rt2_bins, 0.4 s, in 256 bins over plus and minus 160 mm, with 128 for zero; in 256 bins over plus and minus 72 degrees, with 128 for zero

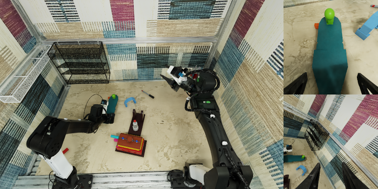R 363 -179 446, 67 74 4, 60 -57 56, 43. L 402 172 38, 71 -17 -68, -24 -97 0, 93. Camera -122 -65 881, 63 0 -77, -3 -100 -2

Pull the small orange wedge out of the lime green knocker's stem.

0 128 128 128 128 128 128 138 128 128 128 128 128 128 1
